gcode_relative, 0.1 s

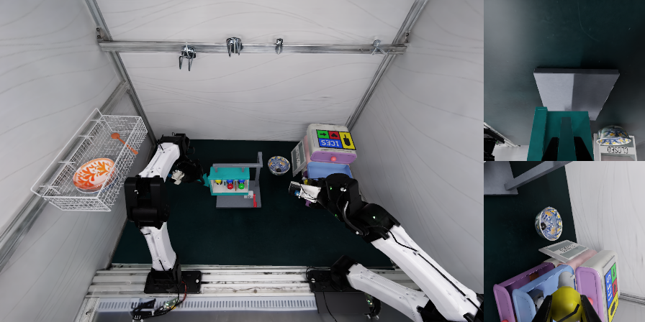R 261 -188 283, 83 20 -51, 55 -19 81, 24. L 365 227 144, -2 -42 -91, 100 0 -2, 10. Camera -125 64 865, 64 -2 -76, -1 -100 1

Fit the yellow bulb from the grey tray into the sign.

T1 G91 G1 X-1.3 Y13.8 Z-2.5 A1.1 B-2.2 C-0.9 S12.9
T2 G91 G1 X0.0 Y0.0 Z0.0 A0.0 B0.0 C0.0 S0.0
